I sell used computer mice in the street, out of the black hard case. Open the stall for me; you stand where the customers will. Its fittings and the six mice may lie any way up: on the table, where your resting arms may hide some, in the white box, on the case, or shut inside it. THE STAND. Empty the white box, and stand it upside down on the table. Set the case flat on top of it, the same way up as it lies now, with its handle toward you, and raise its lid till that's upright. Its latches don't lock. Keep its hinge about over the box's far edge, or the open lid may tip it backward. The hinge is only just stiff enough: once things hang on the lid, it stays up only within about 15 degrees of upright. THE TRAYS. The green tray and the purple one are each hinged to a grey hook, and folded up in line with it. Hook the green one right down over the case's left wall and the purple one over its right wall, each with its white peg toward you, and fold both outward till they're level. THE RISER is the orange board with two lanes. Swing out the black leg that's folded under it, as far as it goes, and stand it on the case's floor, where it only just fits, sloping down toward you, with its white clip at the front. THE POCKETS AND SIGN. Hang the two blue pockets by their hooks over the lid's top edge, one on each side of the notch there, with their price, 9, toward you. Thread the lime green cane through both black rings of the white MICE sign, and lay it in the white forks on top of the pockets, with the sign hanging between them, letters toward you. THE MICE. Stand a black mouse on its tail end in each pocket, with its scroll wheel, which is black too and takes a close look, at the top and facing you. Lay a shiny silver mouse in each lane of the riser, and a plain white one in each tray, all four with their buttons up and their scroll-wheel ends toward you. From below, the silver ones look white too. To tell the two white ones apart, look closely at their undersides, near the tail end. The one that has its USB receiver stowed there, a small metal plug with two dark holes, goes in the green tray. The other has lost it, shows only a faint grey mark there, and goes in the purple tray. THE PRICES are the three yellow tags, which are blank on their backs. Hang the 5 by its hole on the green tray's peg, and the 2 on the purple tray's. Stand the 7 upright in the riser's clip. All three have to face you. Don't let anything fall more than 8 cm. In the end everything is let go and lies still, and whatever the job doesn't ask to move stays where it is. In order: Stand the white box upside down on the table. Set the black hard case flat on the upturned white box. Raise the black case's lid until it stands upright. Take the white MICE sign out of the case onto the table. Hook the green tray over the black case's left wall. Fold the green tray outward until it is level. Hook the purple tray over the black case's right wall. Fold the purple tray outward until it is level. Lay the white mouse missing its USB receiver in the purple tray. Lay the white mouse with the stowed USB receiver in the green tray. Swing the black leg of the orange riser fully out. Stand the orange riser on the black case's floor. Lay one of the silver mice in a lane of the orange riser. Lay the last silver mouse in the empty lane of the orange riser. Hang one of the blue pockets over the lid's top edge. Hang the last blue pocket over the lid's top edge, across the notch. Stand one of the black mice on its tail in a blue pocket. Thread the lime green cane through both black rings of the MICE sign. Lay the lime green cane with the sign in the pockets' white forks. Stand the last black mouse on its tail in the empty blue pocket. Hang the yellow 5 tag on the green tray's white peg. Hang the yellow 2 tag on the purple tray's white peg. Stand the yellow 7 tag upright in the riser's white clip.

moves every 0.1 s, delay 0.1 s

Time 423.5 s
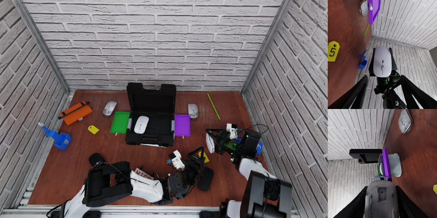C551 R553684361429522567517597486055 L545680337558500582482402512072

L512501514502501499500
L510500517
L509499515
L511498513
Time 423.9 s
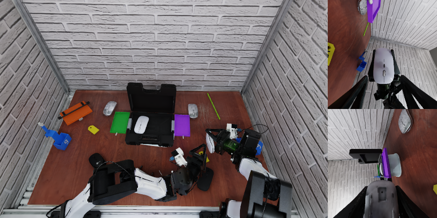C551 R553684361429523567517597486055 L549681341557498582481403511072

L509499509
L507501507
L507502507
L507502508
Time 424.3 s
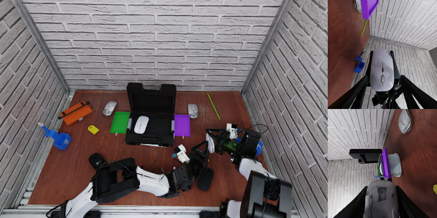C551 R553684361429523567517597486055 L551680344557497582480403511072

L507502509
L506502509
L506502508
L504502505
